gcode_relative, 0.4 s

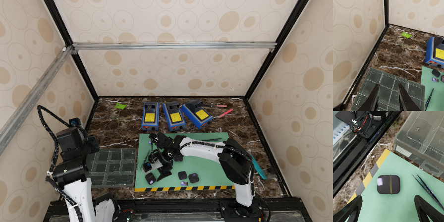R 160 112 73, -33 53 -78, 84 54 1, 81. L 228 385 290, 75 26 -61, 33 -94 0, 27. Camera -118 64 898, 63 -2 -77, -2 -100 1

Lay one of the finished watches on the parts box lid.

T1 G91 G1 X-2.9 Y16.5 Z-29.5 A0.4 B-0.2 C-0.9 S81.4
T2 G91 G1 X0.0 Y0.0 Z0.0 A0.0 B0.0 C0.0 S26.2
